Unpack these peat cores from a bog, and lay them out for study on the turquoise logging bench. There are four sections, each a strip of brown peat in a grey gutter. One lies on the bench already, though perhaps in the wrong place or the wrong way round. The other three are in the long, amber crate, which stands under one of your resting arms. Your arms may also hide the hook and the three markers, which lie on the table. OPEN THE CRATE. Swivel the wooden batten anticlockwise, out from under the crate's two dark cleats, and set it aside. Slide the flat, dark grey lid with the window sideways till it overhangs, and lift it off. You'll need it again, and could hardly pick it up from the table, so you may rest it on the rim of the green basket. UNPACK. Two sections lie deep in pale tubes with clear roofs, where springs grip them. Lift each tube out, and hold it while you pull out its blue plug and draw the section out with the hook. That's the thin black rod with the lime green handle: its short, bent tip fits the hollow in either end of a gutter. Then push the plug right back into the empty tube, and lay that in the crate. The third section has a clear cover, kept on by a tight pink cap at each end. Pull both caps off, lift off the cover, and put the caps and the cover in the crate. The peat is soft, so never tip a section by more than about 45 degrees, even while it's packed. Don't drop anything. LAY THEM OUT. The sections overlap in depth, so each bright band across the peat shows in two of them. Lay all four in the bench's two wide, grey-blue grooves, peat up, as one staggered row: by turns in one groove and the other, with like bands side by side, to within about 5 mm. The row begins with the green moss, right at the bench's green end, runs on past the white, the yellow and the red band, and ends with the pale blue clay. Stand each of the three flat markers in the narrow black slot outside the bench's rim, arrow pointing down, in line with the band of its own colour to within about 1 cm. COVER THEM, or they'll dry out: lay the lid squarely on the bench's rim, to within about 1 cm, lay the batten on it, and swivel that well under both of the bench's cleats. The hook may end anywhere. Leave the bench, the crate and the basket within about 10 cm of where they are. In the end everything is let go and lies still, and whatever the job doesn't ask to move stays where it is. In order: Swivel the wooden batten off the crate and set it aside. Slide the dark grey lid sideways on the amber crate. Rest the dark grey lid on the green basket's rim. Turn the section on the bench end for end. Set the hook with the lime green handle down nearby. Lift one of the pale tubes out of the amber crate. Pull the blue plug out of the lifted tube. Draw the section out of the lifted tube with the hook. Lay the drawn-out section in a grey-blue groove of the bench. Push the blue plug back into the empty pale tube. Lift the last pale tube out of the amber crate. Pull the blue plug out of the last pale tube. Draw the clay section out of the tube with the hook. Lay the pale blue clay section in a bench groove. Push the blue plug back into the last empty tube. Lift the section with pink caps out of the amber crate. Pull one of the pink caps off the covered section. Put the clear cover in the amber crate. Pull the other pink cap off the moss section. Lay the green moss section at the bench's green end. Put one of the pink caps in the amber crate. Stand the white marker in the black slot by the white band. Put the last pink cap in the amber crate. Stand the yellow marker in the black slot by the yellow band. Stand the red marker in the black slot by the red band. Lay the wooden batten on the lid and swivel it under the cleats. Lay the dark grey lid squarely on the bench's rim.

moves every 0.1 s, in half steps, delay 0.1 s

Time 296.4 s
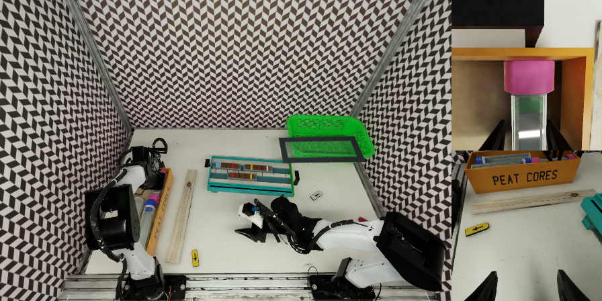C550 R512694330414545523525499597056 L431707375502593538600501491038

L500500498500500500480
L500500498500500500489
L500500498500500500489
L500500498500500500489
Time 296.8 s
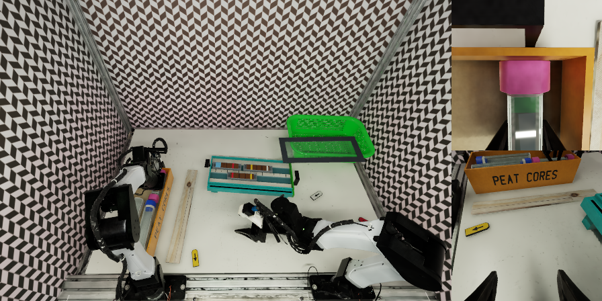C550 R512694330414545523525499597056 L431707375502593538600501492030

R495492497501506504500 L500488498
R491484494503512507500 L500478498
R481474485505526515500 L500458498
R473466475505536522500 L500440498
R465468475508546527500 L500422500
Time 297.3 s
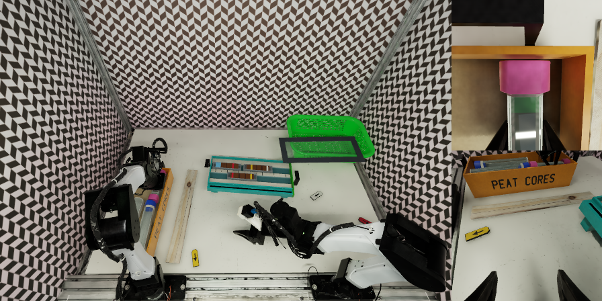C550 R510693327414542528530498596056 L431707374502593536600501492030

R462468487509554531500 L499408504
R458474505511560531500 L506414499506494501490
R459480517511562531500 L517426490506488501490
R460472538510554529500 L537432474504476501490
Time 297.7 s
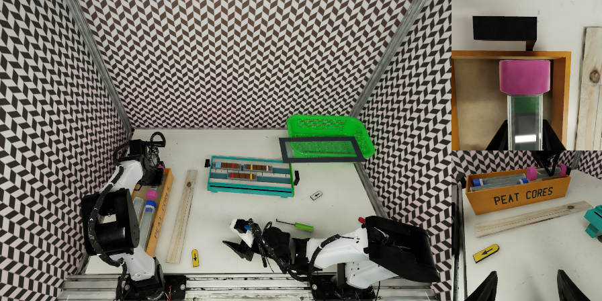C550 R502692319416533544545496589056 L432699374501593536600501493030

R455456553510542529500 L551430465504466501490
R471454547507530524500 L537442472504470499490
R485468529504518517500 L535450463502462499490
R496484516502512509500 L539460456500456500490
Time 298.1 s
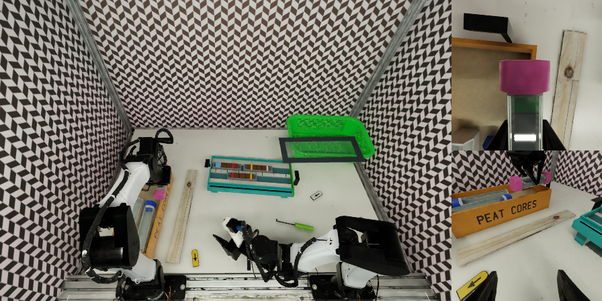C550 R496689324422523559560497580056 L440691370498593537600501503030

R497494512501508506500 L536464459502462500490
R498498510499506504500 L544466453502460500490
R496498507499504504500 L541470448502454500490
R497498505 L531476454501458502490
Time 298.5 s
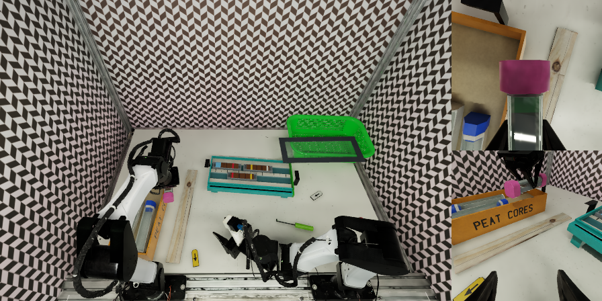C550 R496688325424521561562498578056 L448687365492593536598501518030

R495496503 L539478449502456500490
R497498503 L539478446502450500490
L529480453501456502490
L536482451503454503490
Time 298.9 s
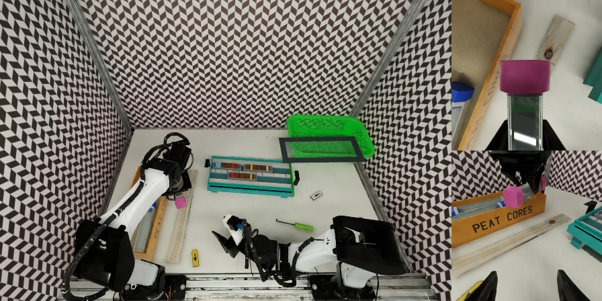C550 R495687325424520562563499578056 L458686357487593533594501534030

L536480451505448503490
L530480460505456503490
L534484461506454501490
L528488468505454503490
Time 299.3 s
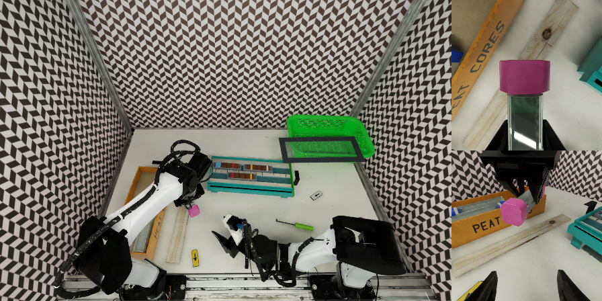C550 R495687325424520562563499578056 L467687350481594530587501549030

L531492466505456505490
L518488477505466505490
L506490483505470505490
L503490486505474505490
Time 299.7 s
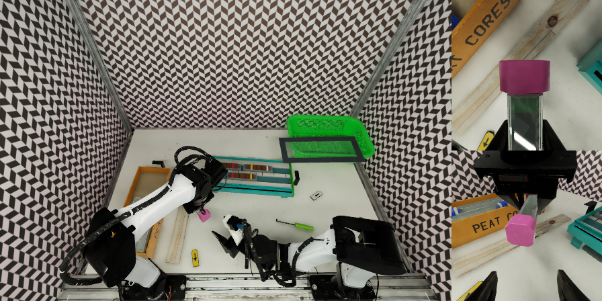C550 R495687325424520562563499578056 L473688345477594527578501563030

L508494485505478505490
L509494488503480505490
L506492491503482505490
L502490492503484505490
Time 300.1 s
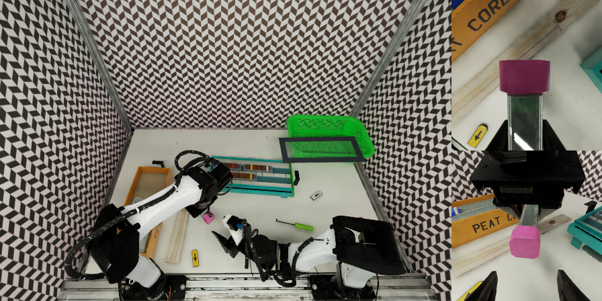C550 R495687325424520562563499578056 L476690343475593525571500570030

L504490491503488505490
L504490491503488507490
L502490492503490507490
L497488495503492507490
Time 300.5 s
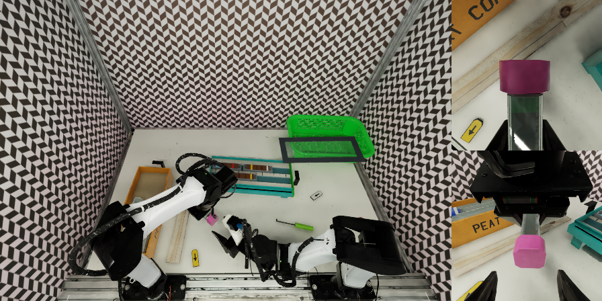C550 R495687325424520562563499578056 L478692341474594524567500574030

L492482498503494507490
L490482500503496507490
L490482500502498509490
L490482500502500509490
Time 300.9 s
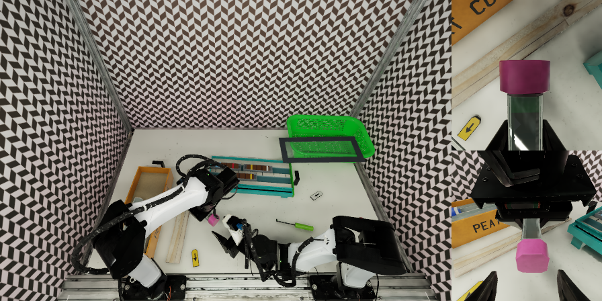C550 R495687325424520562563499578056 L479692341473593523565499576030

L492484500501500506490
L492490500
L494496499
hold
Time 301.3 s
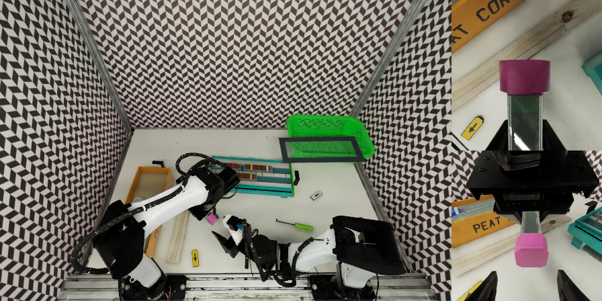C550 R495687325424520562563499578056 L478690341471593524565500576030

hold
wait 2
R494500509
R486500517
R478498522
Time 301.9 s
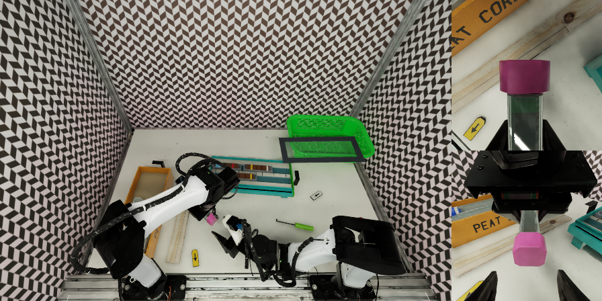C550 R495688325424520561562499578056 L477690341470592524565501576030

R478496522
R480498516
R485502513
R487504511
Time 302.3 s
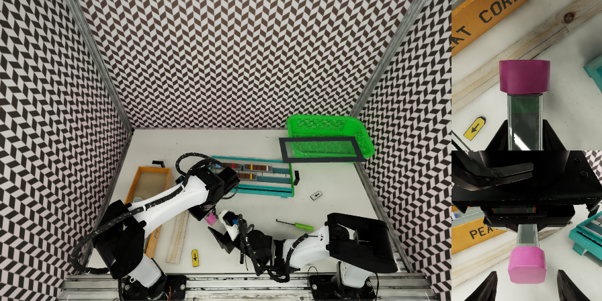C550 R492687329424519562563500578056 L477690341470592524565501576030

R487504513
R487502513
R487502511
R494504507
